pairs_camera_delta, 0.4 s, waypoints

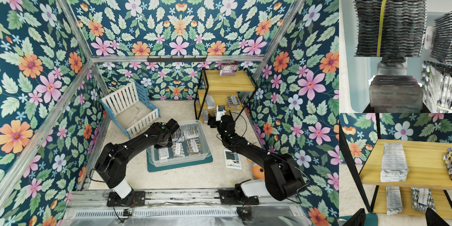R 290 13 880, -3 -55 83, 100 -5 0, 74. L -40 193 842, -4 42 90, 98 -15 11, 43. Camera 885, 0 -63 -77

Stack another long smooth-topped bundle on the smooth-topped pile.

R: position x=-3 y=-23 z=+13 rotation rx=+0.6 ry=-1.6 rz=+0.3 grip=+1 | L: position x=-4 y=+6 z=+7 rotation rx=+1.0 ry=+0.2 rz=+1.1 grip=-13
